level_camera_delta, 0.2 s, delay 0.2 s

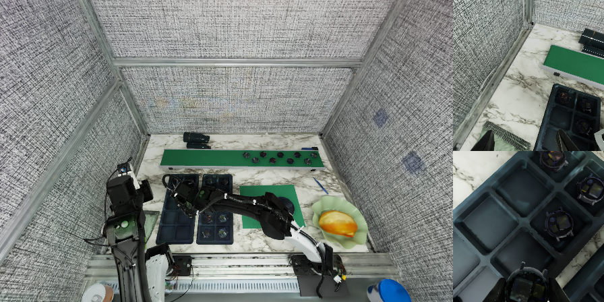R -174 818 378, -38 83 40, 71 -1 70, 36. L -326 618 348, -32 54 78, 92 0 38, 52. Camera 885, 0 77 64, 100 -1 0

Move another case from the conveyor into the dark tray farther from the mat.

R491522504500499502489 L500500500500500500501
